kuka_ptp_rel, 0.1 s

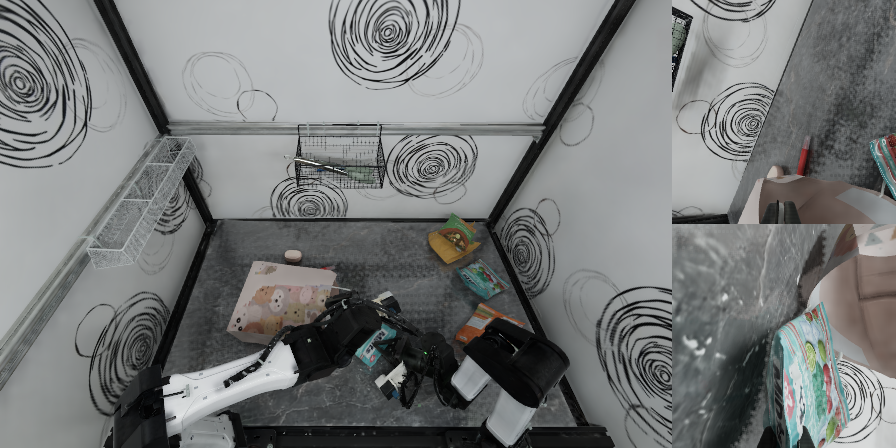R joints 35 104 9 70 -23 -99, 231 -61 39, 45 80 -40, 21 34 92, 9. L joints -64 79 60 -17 -44 35, 275 20 253, 88 -21 -43, -48 -39 -79, 4. Camera -75 64 892, 67 0 -74, 0 -100 1

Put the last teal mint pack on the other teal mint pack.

R: PTP_REL {A1 -0.23, A2 -0.12, A3 0.02, A4 -0.22, A5 -0.33, A6 -0.11}
R: GRIP(6.8)
L: GRIP(0.0)
